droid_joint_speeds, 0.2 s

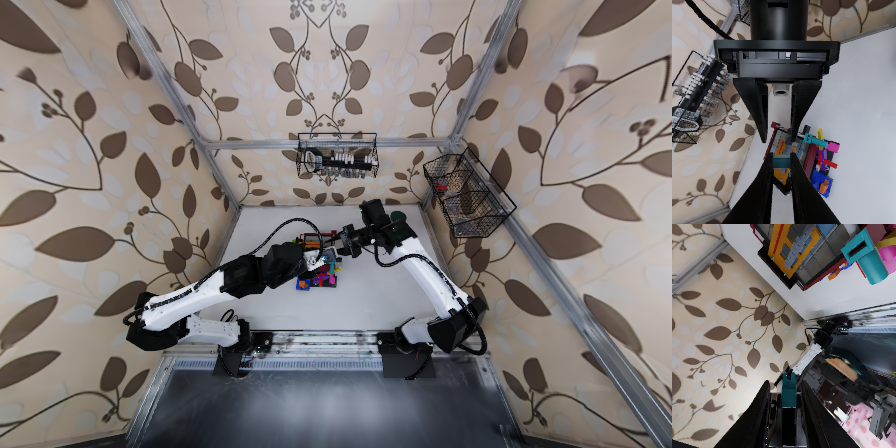R joints 30 79 85 -53 -49 98, 227 -32 336, 3 88 -47, -73 -30 -61, 31. L joints -71 71 81 -44 -26 29, 194 -1 352, 67 -56 -50, -72 -33 -61, 17. Camera -140 -64 896, 64 2 -77, 1 -100 -2

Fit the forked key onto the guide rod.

[-0.54, -0.23, -0.11, -0.54, -0.09, -1.41, 0.66, 0.02, 0.39, 0.24, -0.30, -0.20, -1.19, 1.00]
